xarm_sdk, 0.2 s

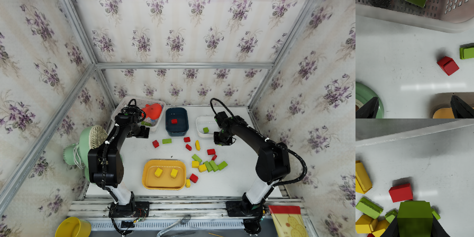R 332 -205 106, 11 0 -99, -11 -99 -1, 31. L 369 287 141, 26 -1 -97, -5 -100 0, 89. Camera -123 64 889, 64 -1 -77, -1 -100 1
right.set_servo_cartesian([331.9, -205.4, 106.2, -179.4, -6.4, -6.6])
right.set_gripper_position(292)
left.set_servo_cartesian([368.9, 286.7, 140.9, -179.9, -14.9, -2.8])
left.set_gripper_position(850)

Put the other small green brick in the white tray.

right.set_servo_cartesian([373.2, -209.9, 111.4, -180.1, -9.6, -5.0])
right.set_gripper_position(0)
left.set_servo_cartesian([368.7, 286.7, 140.9, -179.8, -14.8, -2.9])
